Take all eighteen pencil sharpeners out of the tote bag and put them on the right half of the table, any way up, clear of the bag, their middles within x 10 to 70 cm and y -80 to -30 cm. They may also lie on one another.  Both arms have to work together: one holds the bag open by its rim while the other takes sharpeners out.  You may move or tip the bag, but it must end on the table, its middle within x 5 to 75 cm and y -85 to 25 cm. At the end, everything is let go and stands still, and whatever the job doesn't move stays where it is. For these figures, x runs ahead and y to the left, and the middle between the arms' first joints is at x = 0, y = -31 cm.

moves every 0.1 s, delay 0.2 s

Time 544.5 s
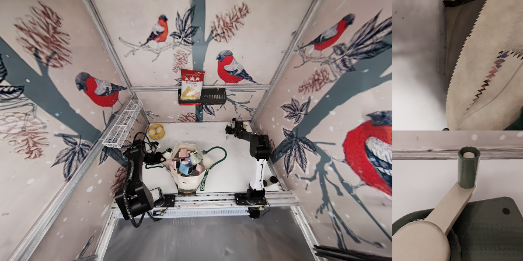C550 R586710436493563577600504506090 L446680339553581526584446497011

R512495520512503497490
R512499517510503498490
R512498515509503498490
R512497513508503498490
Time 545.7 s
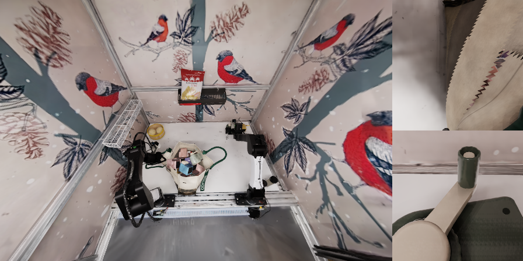C550 R588714443495552585600502505090 L446680339553581526584446497011

R511510500499503499490
R511511499498503499490
R510510499498503499490
R509510498498503499490
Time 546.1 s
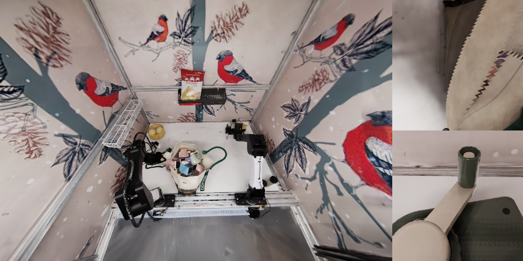C550 R588714444495551586600502505090 L446680339553581526584446497011

R507510497497503499490
R506510496497503499490
R505510496497502499490
R505510496497502499490
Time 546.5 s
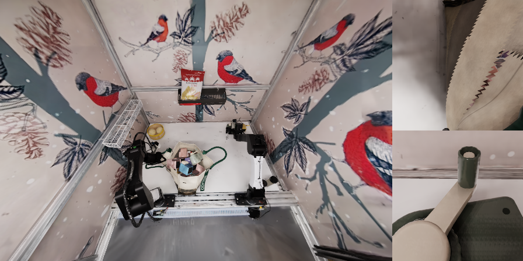C550 R589714444495550586600502505090 L446680339553581526584446497011

R505509496496502499490
R504509496496502499490
R504509496496502499490
R503509496496501499490
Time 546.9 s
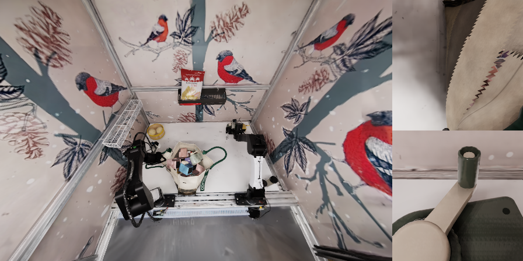C550 R589714445496550586600501504090 L446680339553581526584446497011

R503509496496501499490
R502509495497501499490
R502508496
R499500498499500500514
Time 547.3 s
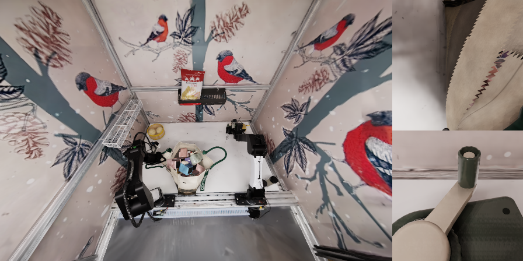C550 R590714445497550586600501503090 L446680339553581526584446497011

R497494500501499500500
R497492500
R493481505505497501500
R487460500508495501500
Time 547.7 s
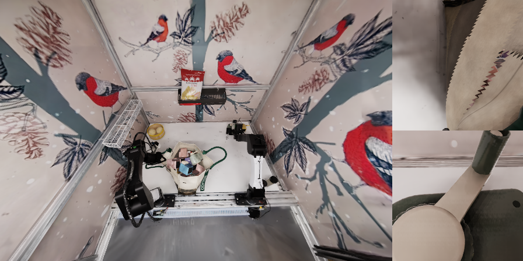C550 R592718443500555583600500501091 L446680339553581526584446497011

R487448491507495501500
R478432477505492498500
R478433484507492498500
R470416483510490496500
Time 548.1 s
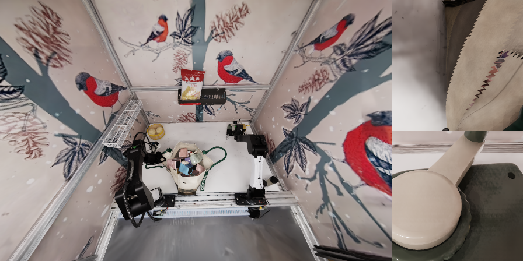C550 R593719439501559581600499500091 L446680339553581526584446497011

R473424496513491498500
R459424484509486495500
R463434493510487496500
R455431481507484493500
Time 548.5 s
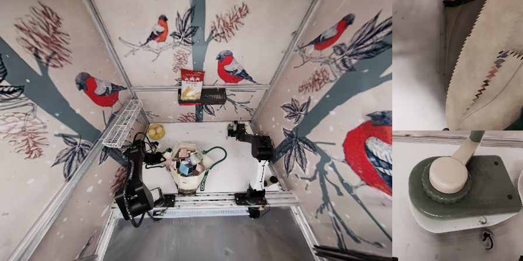C550 R591710430502563577600493503091 L446680339553581526584446497011

R463438490509487496500
R457433479507484493500
R465440488509487496500
R458434478507483493500
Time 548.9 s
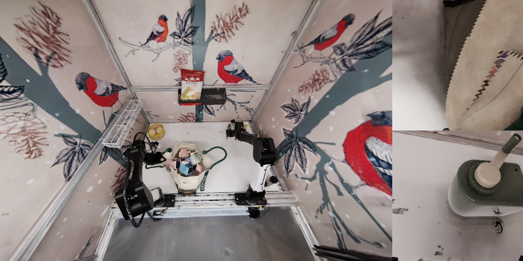C550 R584702423500567574598485513091 L446680339553581526584446497011

R451429472506480492500
R458436478507483494500
R454431474507481494500
R454431471506480492500
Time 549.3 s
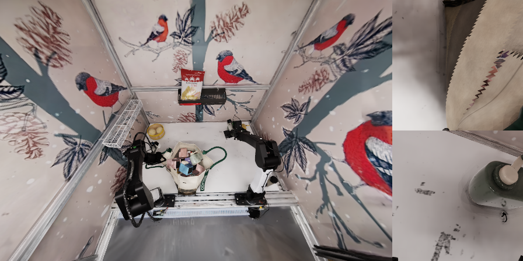C550 R576694414498571570593476526091 L446680339553581526584446497011

R461437479507483495500
R455428477508481495500
R467438487510486499500
R463435479508483497500
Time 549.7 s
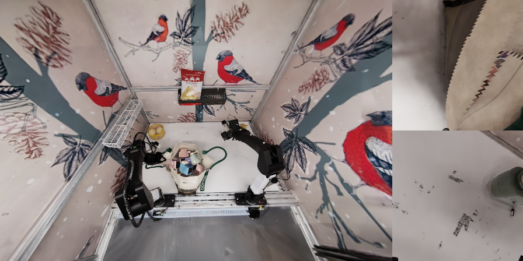C550 R566686405497576564585468542091 L446680339553581526584446497011

R456431471507479496500
R460435478508482498500
R458432474508480498500
R459433469506479497500
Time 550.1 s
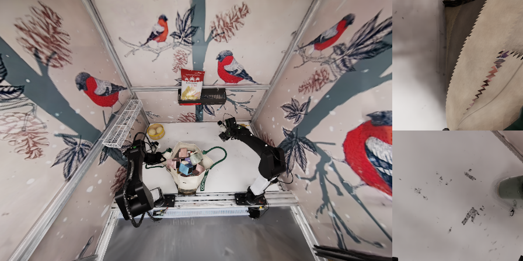C550 R559678397496580560574462555091 L446680339553581526584446497011

R466442476507483499500
R464443474507482500500
R467447473506482500500
R464444470506480499500
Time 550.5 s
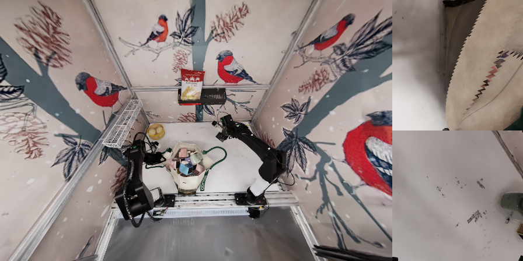C550 R550669390494582557560458568091 L446680339553581526584446497011

R459443468506478499500
R459449465504477498500
R460456464503477498500
R460465463502476497500
